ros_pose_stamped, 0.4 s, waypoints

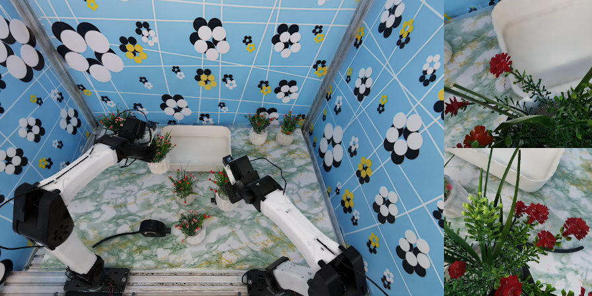R 281 -156 166, 50 19 -85, 48 -88 8, 13. L 425 184 168, 54 -9 -84, -27 -96 -7, 15. Camera -101 -96 873, 62 -1 -78, 2 -100 3
right_pose: {position: {x: 0.2806, y: -0.1556, z: 0.1664}, orientation: {x: -0.928, y: -0.248, z: -0.277, w: 0.029}}
right_gripper: {position: 0.0129}
left_pose: {position: {x: 0.4253, y: 0.1838, z: 0.1681}, orientation: {x: 0.948, y: -0.142, z: 0.285, w: 0.006}}
left_gripper: {position: 0.0148}

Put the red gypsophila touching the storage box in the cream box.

right_pose: {position: {x: 0.4578, y: -0.1313, z: 0.1893}, orientation: {x: -0.916, y: -0.207, z: -0.341, w: 0.045}}
right_gripper: {position: 0.0000}
left_pose: {position: {x: 0.5801, y: 0.1619, z: 0.1694}, orientation: {x: 0.935, y: -0.126, z: 0.330, w: 0.013}}
left_gripper: {position: 0.0000}
